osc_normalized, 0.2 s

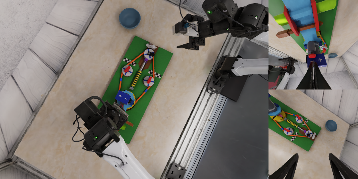R 290 -276 229, 61 19 -77, 50 -84 19, 78. L 379 86 186, 0 -45 -89, 97 -21 11, 0. Camera 318 72 845, 6 -12 -99, -89 -46 0

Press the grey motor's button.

[0.000, 0.000, 0.000, 0.000, 0.000, 0.000, -0.68, -0.003, -0.013, -0.027, 0.004, 0.001, -0.003, 1.00]
